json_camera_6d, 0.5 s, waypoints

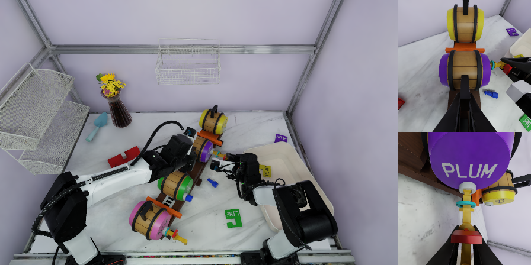R 126 107 936, -32 -39 86, 24 -91 -33, 19. L -36 85 863, 33 -8 94, 90 34 -29, 14. Camera 884, 0 -64 -77
{"right": {"position": [0.126, 0.107, 0.936], "rotation": [-0.916, -0.097, -0.389, 0.236, -0.915, -0.328], "gripper": 0.019}, "left": {"position": [-0.036, 0.085, 0.863], "rotation": [0.297, -0.936, -0.186, 0.895, 0.341, -0.287], "gripper": 0.014}}

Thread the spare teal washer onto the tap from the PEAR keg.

{"right": {"position": [0.108, 0.100, 0.937], "rotation": [-0.913, -0.094, -0.398, 0.238, -0.914, -0.329], "gripper": 0.000}, "left": {"position": [-0.031, 0.088, 0.861], "rotation": [0.301, -0.935, -0.189, 0.886, 0.348, -0.306], "gripper": 0.000}}
